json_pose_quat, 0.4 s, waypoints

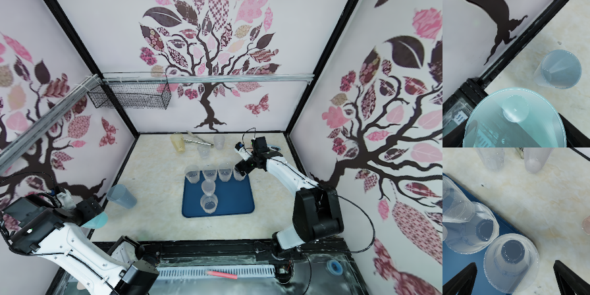R 375 -181 134, 44 38 -81, 66 -76 0, 89. L 111 443 230, 42 39 -82, 66 -75 -1, 78. Camera -61 -59 800, 64 -1 -77, -2 -100 0
{"right": {"position": [0.375, -0.181, 0.134], "rotation": [0.105, -0.892, -0.334, -0.286], "gripper": 0.089}, "left": {"position": [0.111, 0.443, 0.230], "rotation": [0.112, -0.893, -0.338, -0.278], "gripper": 0.078}}

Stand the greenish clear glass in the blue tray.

{"right": {"position": [0.431, -0.134, 0.170], "rotation": [0.098, -0.903, -0.286, -0.304], "gripper": 0.090}, "left": {"position": [0.156, 0.341, 0.263], "rotation": [0.033, -0.949, -0.099, -0.297], "gripper": 0.053}}
